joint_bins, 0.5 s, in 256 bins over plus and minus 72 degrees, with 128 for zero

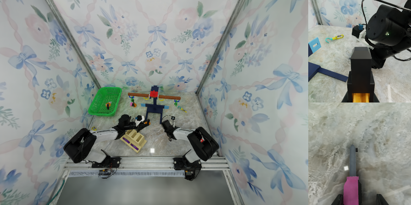R joints 34 86 29 -4 30 40, 286 -213 19, 61 -19 -77, -26 -97 3, 38. L joints -34 84 29 39 39 12, 251 1 164, 24 -95 -21, -97 -25 -1, 21. Camera -121 -56 898, 63 0 -78, 0 -100 0

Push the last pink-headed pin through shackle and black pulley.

128 130 128 130 128 128 108 128 128 128 128 128 128 32
